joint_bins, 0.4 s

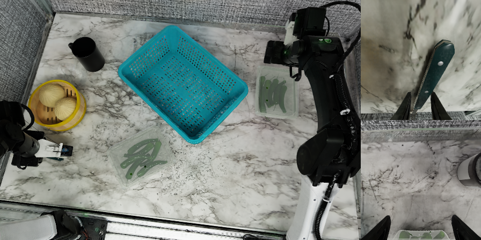R joints 2 145 136 -52 2 3, 606 -284 79, 49 -1 -87, -2 -100 0, 80. L joints 29 92 47 -42 -13 115, 207 464 15, -6 23 -97, -100 -8 4, 27. Camera 148 -3 756, 28 3 -96, 11 -99 0

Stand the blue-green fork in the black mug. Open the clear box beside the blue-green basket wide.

128 128 128 128 128 128 219 128 137 131 128 128 128 73
